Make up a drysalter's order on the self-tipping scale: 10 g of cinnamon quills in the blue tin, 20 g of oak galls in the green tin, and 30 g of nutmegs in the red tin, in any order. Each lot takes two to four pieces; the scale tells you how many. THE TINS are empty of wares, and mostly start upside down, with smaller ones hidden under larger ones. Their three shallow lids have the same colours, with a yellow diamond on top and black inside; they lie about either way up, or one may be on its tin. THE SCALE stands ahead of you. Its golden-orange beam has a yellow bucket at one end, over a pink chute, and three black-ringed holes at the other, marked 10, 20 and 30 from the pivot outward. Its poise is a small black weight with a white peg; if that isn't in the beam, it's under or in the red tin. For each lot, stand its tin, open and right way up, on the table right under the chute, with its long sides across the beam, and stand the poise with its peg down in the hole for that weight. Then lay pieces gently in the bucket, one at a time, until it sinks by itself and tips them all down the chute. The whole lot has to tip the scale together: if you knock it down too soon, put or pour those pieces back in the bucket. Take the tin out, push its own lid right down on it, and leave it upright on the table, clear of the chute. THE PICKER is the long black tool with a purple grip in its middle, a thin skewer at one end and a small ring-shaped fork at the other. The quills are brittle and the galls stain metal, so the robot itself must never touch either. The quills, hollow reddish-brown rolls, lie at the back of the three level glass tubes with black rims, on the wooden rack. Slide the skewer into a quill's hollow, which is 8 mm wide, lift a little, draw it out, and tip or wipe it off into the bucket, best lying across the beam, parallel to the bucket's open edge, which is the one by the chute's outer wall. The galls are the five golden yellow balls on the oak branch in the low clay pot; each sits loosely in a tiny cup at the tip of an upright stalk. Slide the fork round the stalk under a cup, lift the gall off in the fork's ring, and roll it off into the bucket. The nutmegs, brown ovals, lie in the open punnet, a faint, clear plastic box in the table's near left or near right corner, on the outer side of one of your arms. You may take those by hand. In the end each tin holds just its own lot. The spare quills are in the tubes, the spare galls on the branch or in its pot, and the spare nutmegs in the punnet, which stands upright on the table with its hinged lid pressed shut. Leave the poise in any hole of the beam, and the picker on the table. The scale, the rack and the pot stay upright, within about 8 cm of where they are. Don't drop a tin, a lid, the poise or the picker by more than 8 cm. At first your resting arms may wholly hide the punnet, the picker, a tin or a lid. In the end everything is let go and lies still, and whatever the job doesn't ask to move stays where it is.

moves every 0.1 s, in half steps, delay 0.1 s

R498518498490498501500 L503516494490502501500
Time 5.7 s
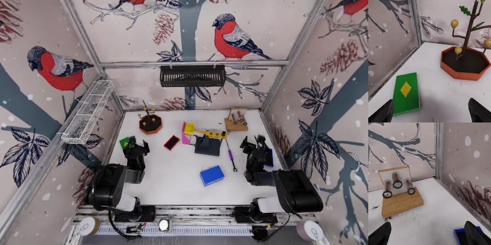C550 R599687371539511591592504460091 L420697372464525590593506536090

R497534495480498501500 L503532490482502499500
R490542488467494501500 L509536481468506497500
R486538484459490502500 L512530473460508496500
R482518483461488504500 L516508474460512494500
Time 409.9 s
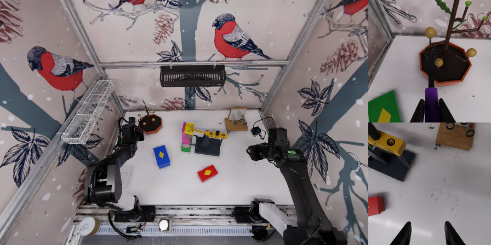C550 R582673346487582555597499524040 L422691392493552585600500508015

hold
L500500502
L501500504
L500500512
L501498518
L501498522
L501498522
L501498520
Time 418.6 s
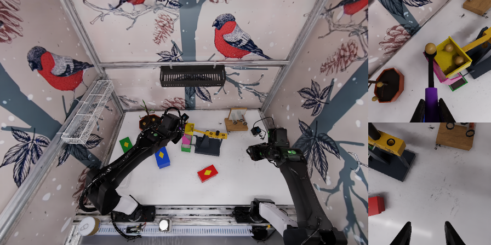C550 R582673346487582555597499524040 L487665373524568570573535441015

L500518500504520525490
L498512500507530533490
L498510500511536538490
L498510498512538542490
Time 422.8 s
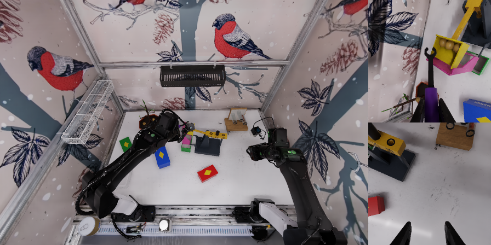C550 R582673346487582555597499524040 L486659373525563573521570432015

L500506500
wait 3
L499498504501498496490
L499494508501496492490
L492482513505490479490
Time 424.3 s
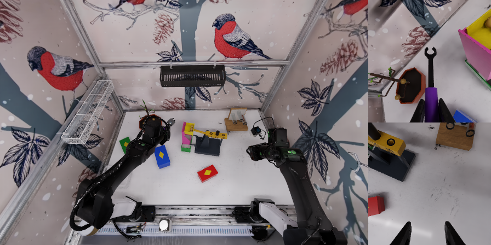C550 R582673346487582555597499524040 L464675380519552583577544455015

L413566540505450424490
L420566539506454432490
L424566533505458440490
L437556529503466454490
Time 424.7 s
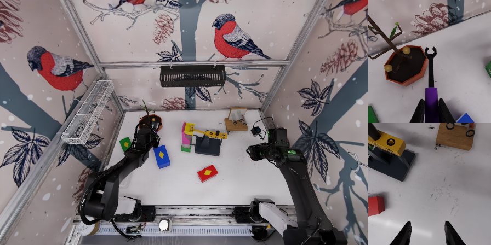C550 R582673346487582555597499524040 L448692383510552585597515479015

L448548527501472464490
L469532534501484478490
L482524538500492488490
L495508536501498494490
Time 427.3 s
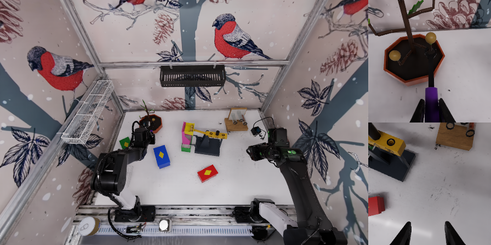C550 R582673346487582555597499524040 L440700395507551586600500492015

L504506517
L504506513
L503506510
L501506504
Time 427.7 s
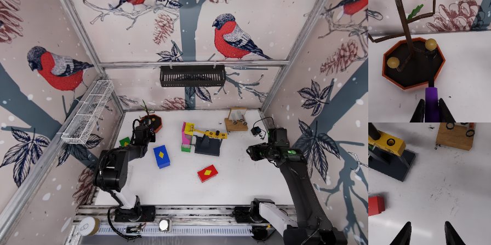C550 R582673346487582555597499524040 L441700398507551586600500492015

L500508500
L501508496
L501510494
L503510494
L501510494
L501510494
L499508496
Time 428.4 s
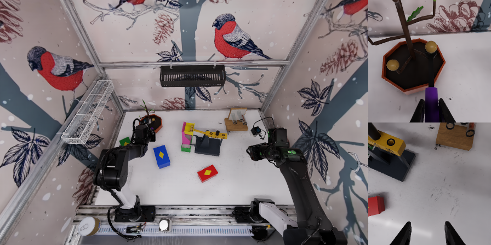C550 R582673346487582555597499524040 L441700398507551586600500492015

L499506496
L500504498
L500504498
hold
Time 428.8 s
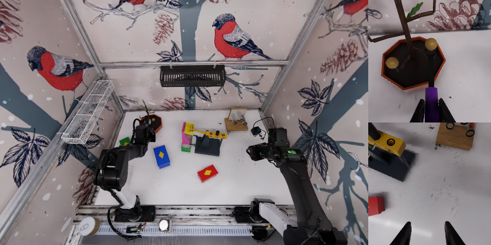C550 R582673346487582555597499524040 L441701398507552585600500492015

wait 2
L500500498
L500498498502500500490
L500492500
L500488498504500501490
L500484498
L500478498506500499490
L500474498508500499490
L500470498508500499490
L500462498510500499490
L500454498512500500490
L500454498512500500490
L500460498512500500490
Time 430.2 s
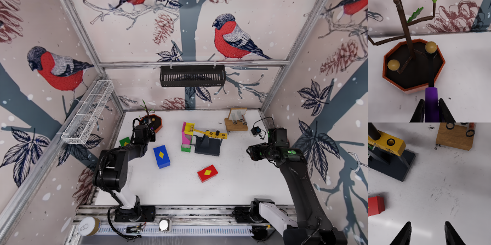C550 R582673346487582555597499524040 L441698398507550586600500492015

L501468496510500499490
L501474496508500499490
L498474484508500499490
L498474473508500499490
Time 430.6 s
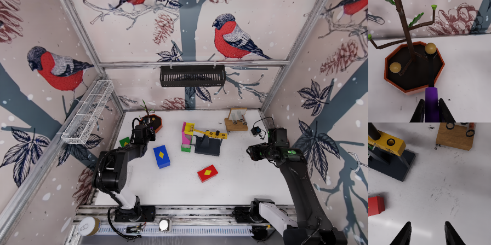C550 R582673346487582555597499524040 L441697398507550587600500492015

L497474465508500499490
L499474467508500499490
L499476478508500499490
L500476488508500499490
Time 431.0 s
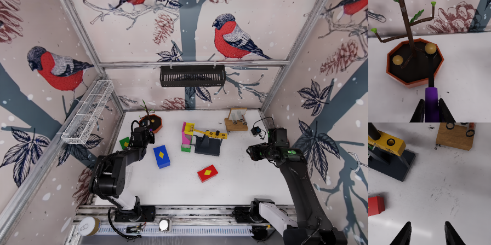C550 R582673346487582555597499524040 L440697393507549587600500492015

L501478494508500499490
L501478496508500499490
L501478496508500499490
L500476498508500499490
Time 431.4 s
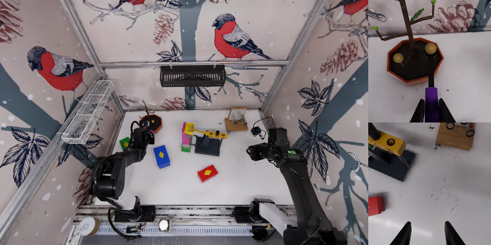C550 R582673346487582555597499524040 L440697392507549587600500492015

L500478500508500499490
L500486500
hold
hold
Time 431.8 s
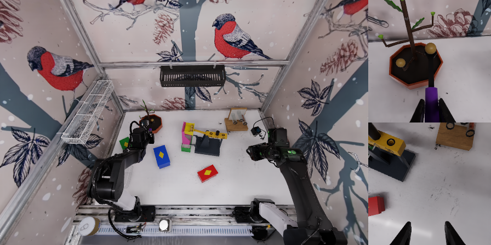C550 R582673346487582555597499524040 L440694392507546588600500492015

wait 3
L503506496495500503490
L505512491491502505490
L517510478482506510490
L527506466475512517490
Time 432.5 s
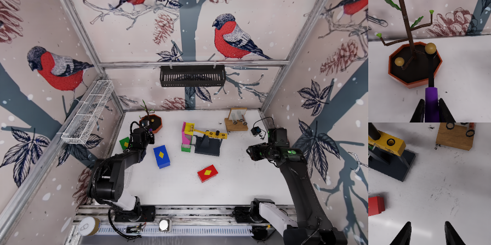C550 R582673346487582555597499524040 L441695391508548587600500491015

L554484451472522526490
L571462446471530532490
L587438444474534537490
L589432442474536541490
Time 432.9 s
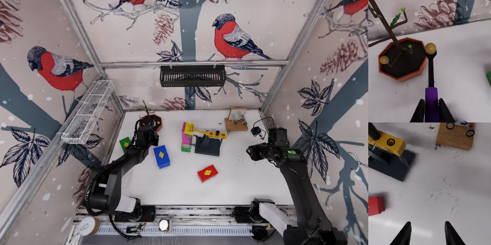C550 R582673346487582555597499524040 L454687384514556582597510476015

L587428444476534543490
L581428443478532543490
L579424447484532540490
L576424449490530539490
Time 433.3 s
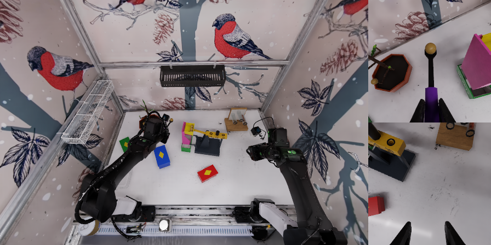C550 R582673346487582555597499524040 L472670378522561576587523456015

L571448460493528533490
L569476470494524529490
L544518486490516525490
L527540494489508521490
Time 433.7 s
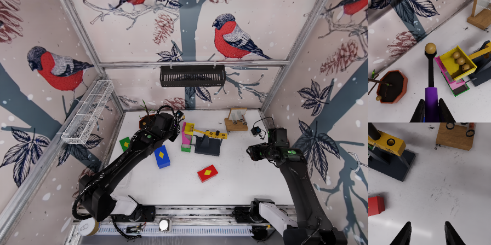C550 R582673346487582555597499524040 L486659373528562574576532444015

L508540501489502517490
L501530504492500513490
L500524502493500509490
L498516502495500509490
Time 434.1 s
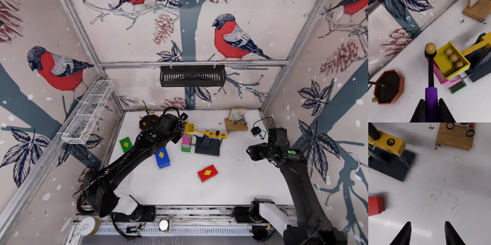C550 R582673346487582555597499524040 L487663372526565571575533442015

L498514502495500507490
L498514502495500507490
L498514502495500507490
L498514502495500507490
L500512502495500507490
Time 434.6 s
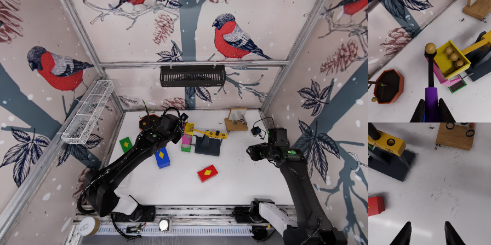C550 R582673346487582555597499524040 L487664372525566571574534442015

L500504502
hold
L500494500
hold
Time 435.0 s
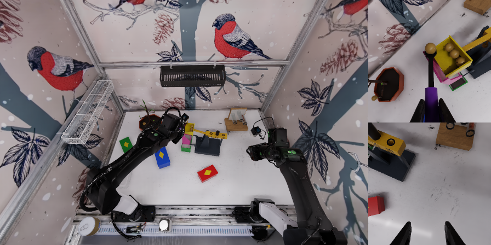C550 R582673346487582555597499524040 L487665373523568570573535442015

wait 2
L502500500
L500502500
L500508502500502502490
L500514502499504506490
L500516502502512514490
L500518502505520523490
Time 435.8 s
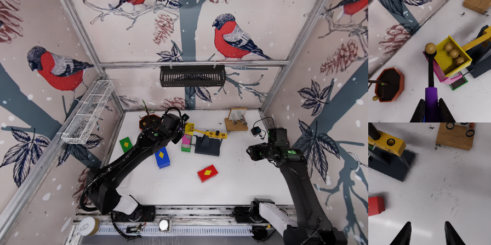C550 R582673346487582555597499524040 L487665373523568569571536440015

L500516502508528531490
L498514502511536538490
L498514502512538542490
L498514502512540542490
